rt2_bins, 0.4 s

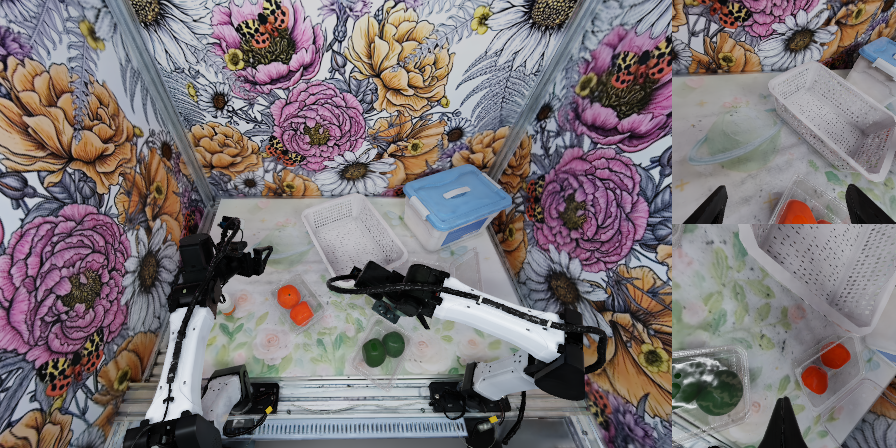R 200 -85 197, 48 -2 -87, 73 -54 42, 0. L 314 267 253, 80 -43 -43, -36 -90 23, 84. Camera -133 58 886, 64 -1 -77, -1 -100 1

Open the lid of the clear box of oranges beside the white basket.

0 134 165 100 121 138 140 254 131 170 129 110 154 147 28
